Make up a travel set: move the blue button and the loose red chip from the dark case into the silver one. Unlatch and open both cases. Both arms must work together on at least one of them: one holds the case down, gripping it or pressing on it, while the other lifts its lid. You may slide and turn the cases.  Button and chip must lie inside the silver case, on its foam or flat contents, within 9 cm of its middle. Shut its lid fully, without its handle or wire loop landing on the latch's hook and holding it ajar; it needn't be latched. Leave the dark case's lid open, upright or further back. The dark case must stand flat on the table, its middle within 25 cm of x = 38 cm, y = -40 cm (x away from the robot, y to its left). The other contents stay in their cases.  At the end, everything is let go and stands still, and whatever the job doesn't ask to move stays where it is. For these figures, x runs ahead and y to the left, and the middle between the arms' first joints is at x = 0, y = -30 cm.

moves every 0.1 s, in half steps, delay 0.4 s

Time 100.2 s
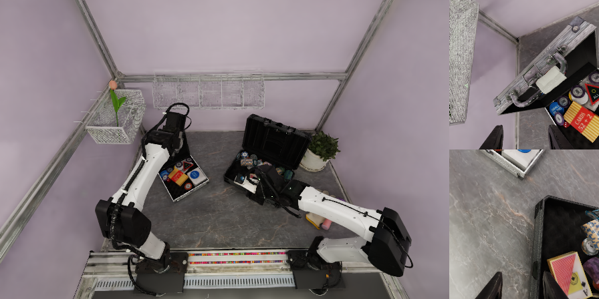C551 R523681345451576543538475589038 L434645385454562563579562496044

R514494490 L503532503475530533500
R514494492 L504534501480518518500
R511494493 L504536501483510511500
R508496495 L503540499485506505500
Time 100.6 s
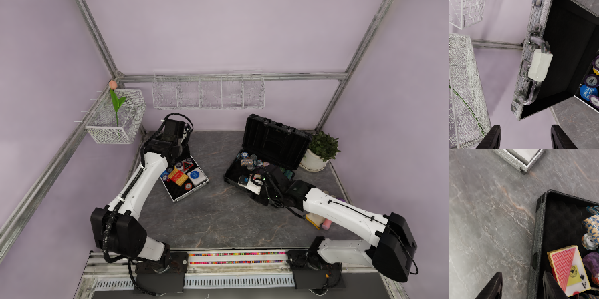C551 R526681344451577541536475590038 L433647384453557568546581464049

R505498498 L503540497486506503500
L503542497486504503500
L503538497487504502500
L504526499490502498500
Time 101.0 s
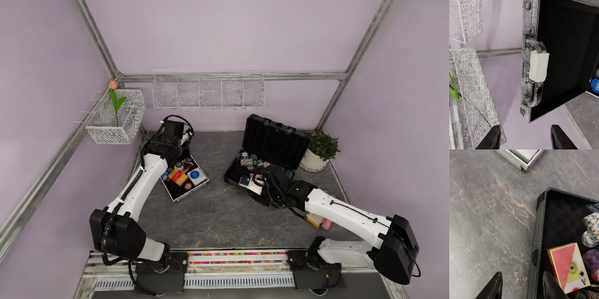C551 R527680343451577541536476590038 L433646385454555570535584457049

L504520499492502499500
L506520500492502499500
L504518499494502500500
L502514501
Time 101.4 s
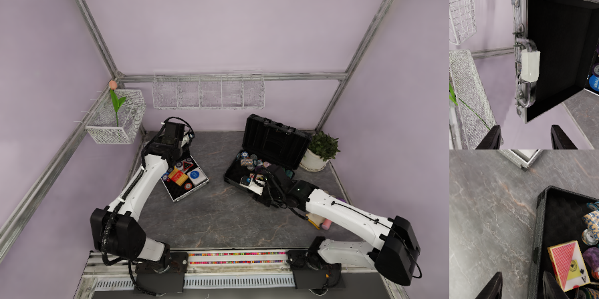C551 R527680342451578540536476590038 L433648384453556568533583454049

L500506500
hold
hold
hold
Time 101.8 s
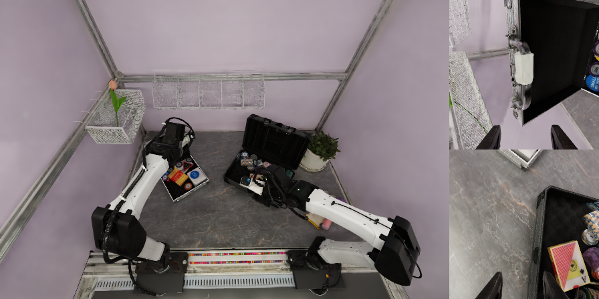C551 R527680342451578540536476590038 L433650384454558567532582452049

hold
hold
L496502505
L495506509500498500500
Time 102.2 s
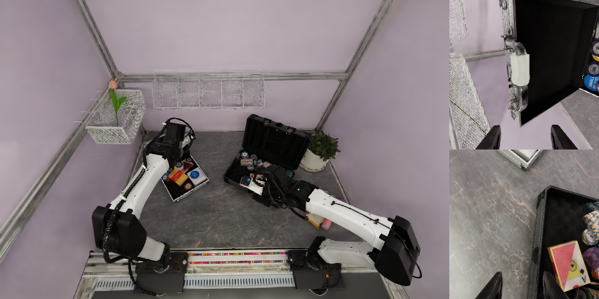C551 R527680342451578540536476590038 L433651384454559567532581451049

L488516521
L479524533503494499500
L472526541504494499500
L472524543504494499500
L475518538507496498500
L478510537507498498500
L483502528509500499500
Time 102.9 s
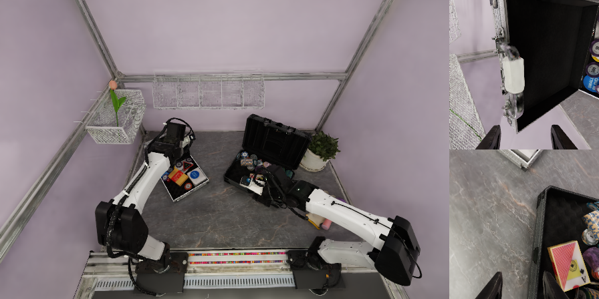C551 R527680342451578540536476590038 L432655387453560565533580450049

L487500523509500499500
L492496516507500498460
L493494512507500498460
L494496511504500499471
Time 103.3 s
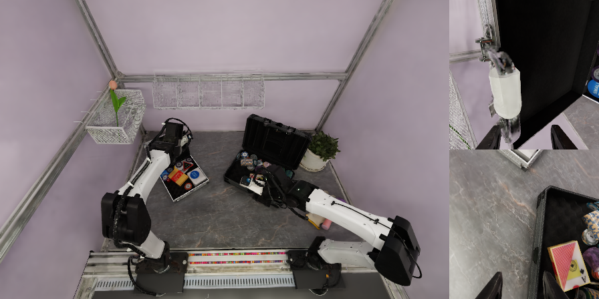C551 R527680342451578540536476590038 L428660391452561563534580450049

L495506502498500499487
L495506502498500499487
L495506502498500499487
L499506496
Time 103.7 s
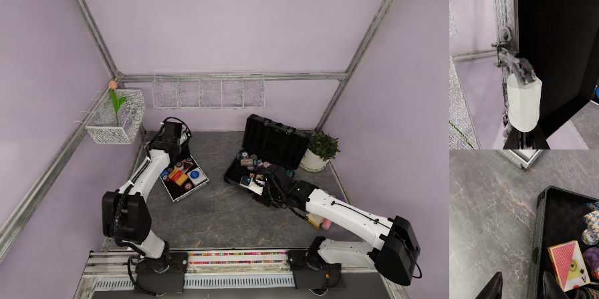C551 R527680342451578540536476590038 L427658393451558566534582453014

L507506488
L517508470
L530510453
L543514430497498497490
L553520415495498496490
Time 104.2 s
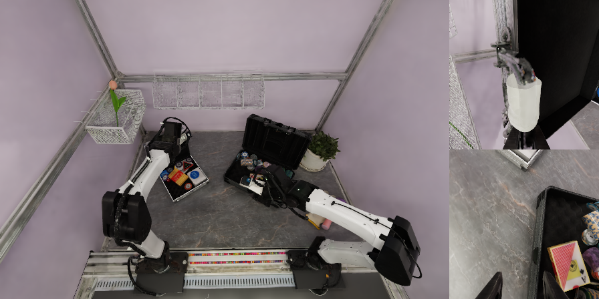C551 R527680342451577540536476590038 L427658394451557566533582453014

L560530405494498493490
L564538402494498493490
L567554399492498493490
L568566397494498493490
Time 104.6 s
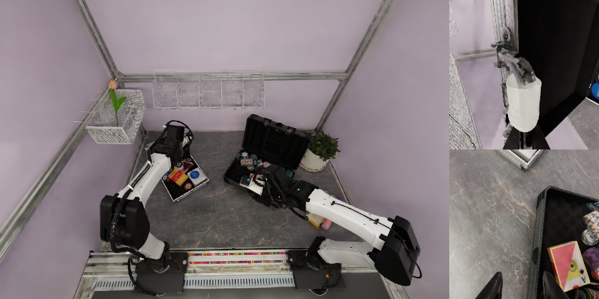C551 R527680342451577540536476590038 L431659389451556567532583454014

L566582401494498493490
L565592404494498493490
L554596417494496493490
L544590427498494495490
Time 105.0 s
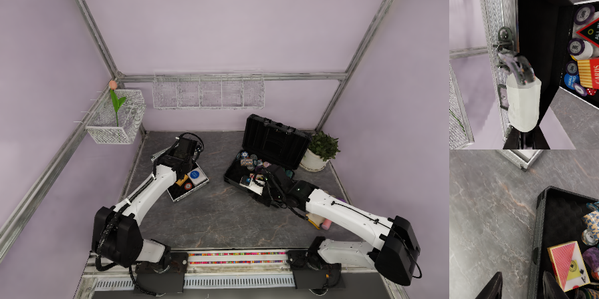C551 R527680342451577540536476590038 L440663375451557566533582453014

L531580443501494496490
L525574454504494499490
L516558468508494501490
L512546479510494502490
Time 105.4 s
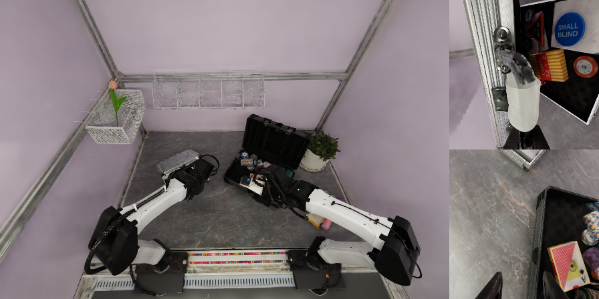C551 R527680342451577540536476590038 L452679360455563563534578447014

L505530487512496502490
L503522492514496503490
L501512496513496505490
L501506498513496505490
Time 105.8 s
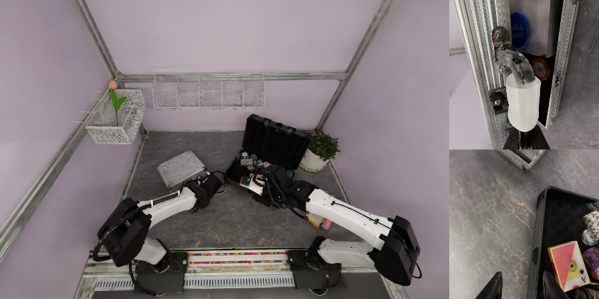C551 R527680342451577540536476590038 L457694353456566560537575445014

L498502499513496505490
L498500499513496505490
L497500501513496505490
L497502501513498505490
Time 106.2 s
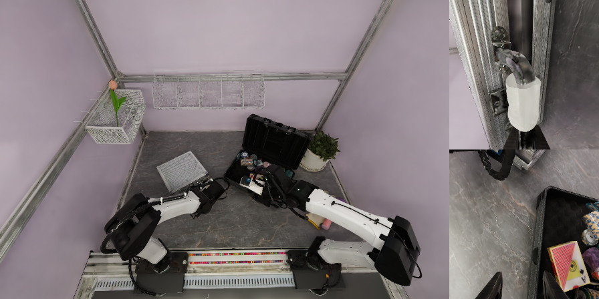C551 R527680342451577540536476590038 L458701351456567560538574445014

L497504501513498505490
L498506499513498505490
L497508501513496505490
L497508501511496504490
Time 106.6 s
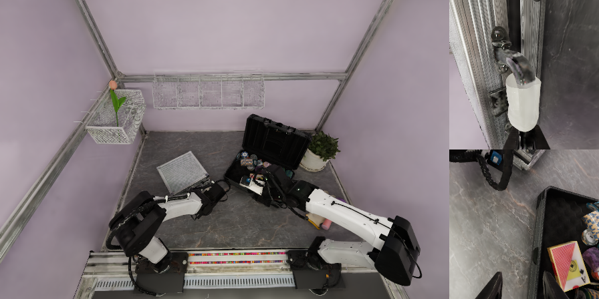C551 R527680342451577540536476590038 L458704350455567560538575445014

L497506501511498504490
L496510499508498503490
L501508498506500500490
L501508498
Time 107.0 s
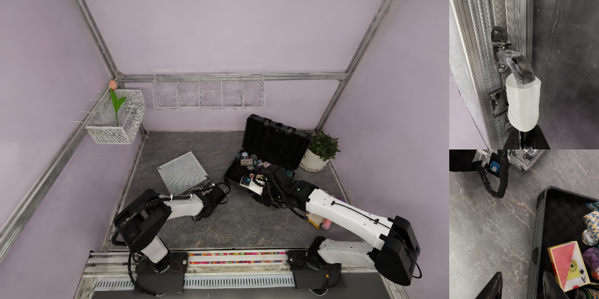C551 R527680342451577540536476590038 L458708350455566561537575446014

L501508496
L501508496
L501508496
L501508496
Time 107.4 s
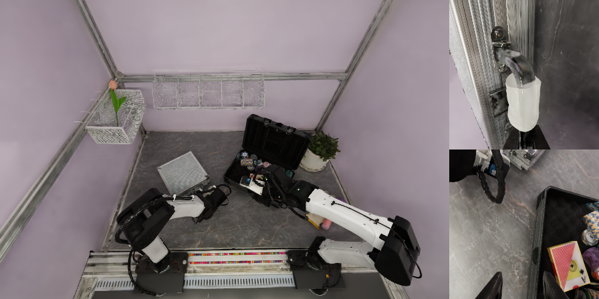C551 R527680342451577540536476590038 L458708350453562563535578449014

L501508496
L501506496
L501506496
L501504496
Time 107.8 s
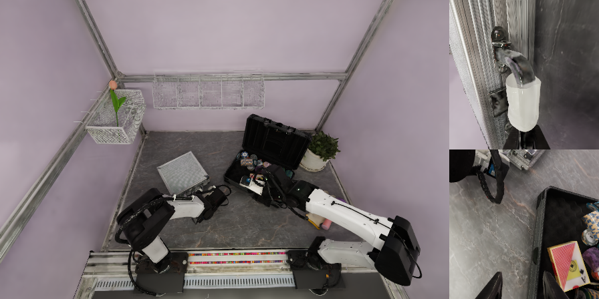C551 R527680342451577540536476590038 L458708350453561564534579449014

L501504496
L501504496
L501504496
L501504496
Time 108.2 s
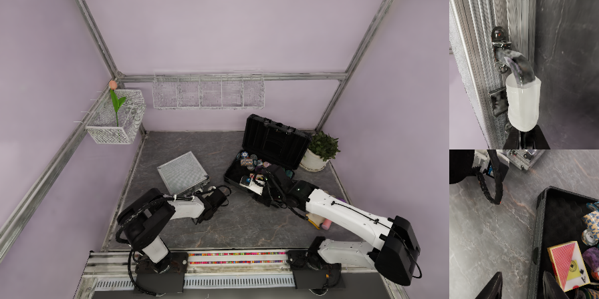C551 R527680342451577540536476590038 L458708350453561564534580450014

L501504496
L501504496
L501504496
L501500496499498497521
L501494496499498497521
L505482491497500501518
L507458494504502512500
L514414486507504515500
L522374480509506516500
L515358488512504515500
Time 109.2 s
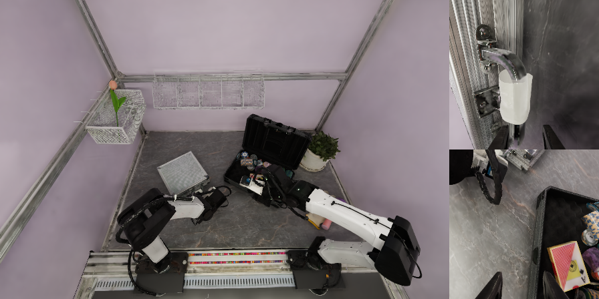C551 R527680342451577540536476590038 L459711348456566561542575449033

L498364495510504519500
L479404499506504524500
L476432502505506527500
L480446508508508524500
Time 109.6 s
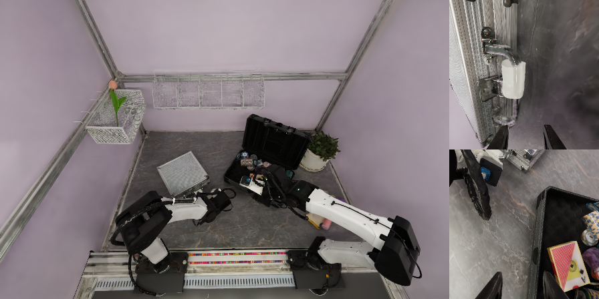C551 R527680342451577540536476590038 L464705344459569560544573448034

L488448515510508521500
L493448519513510517500
L496448522513510517500
L496452522513510516500
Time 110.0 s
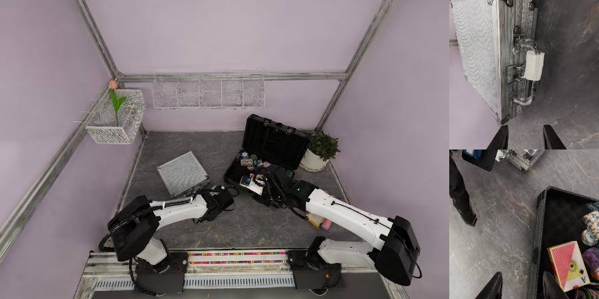C551 R527680342451577540536476590038 L464697341456569558545573448034

L493460519512510515500
L491472514510508514500
L492482510509506512500
L495490507505502508500
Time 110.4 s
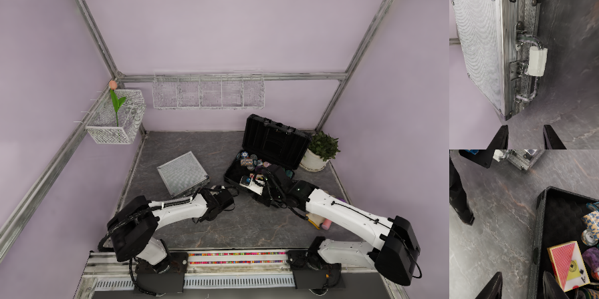C551 R527680342451577540536476590038 L464695341455568558544573448034

L498496506
hold
hold
hold
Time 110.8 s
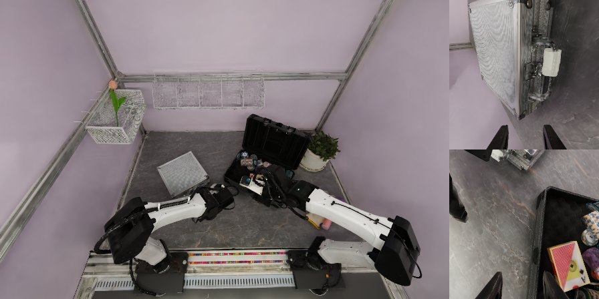C551 R527680342451577540536476590038 L463691343454563562538577449034

L502504501
hold
L502504501
L502504501
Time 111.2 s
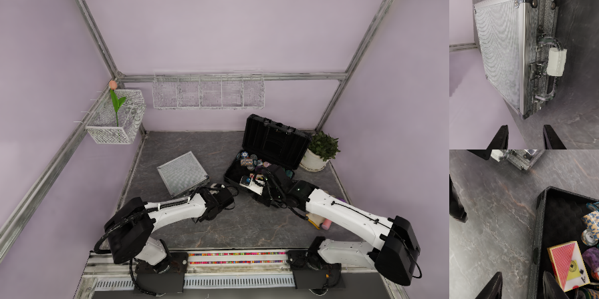C551 R527680342451577540536476590038 L463690344453562563536579450034

L503504499
hold
hold
hold
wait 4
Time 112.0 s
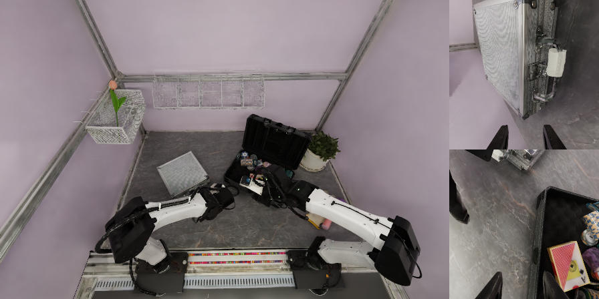C551 R527680342451577540536476590038 L463690344453562563536579450034

hold
hold
hold
hold
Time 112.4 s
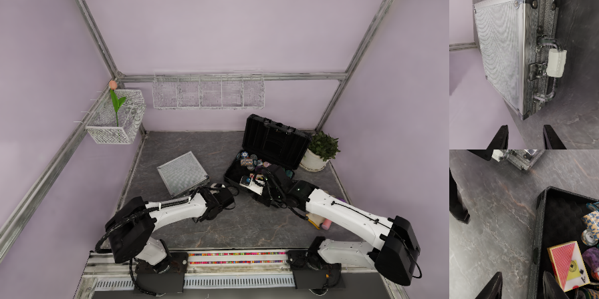C551 R527680342451577540536476590038 L463690344453562563537579450034

hold
hold
hold
hold
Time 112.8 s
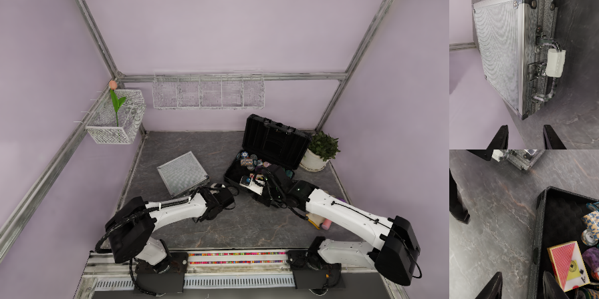C551 R527680342451577540536476590038 L463691344453562563537578450034

done
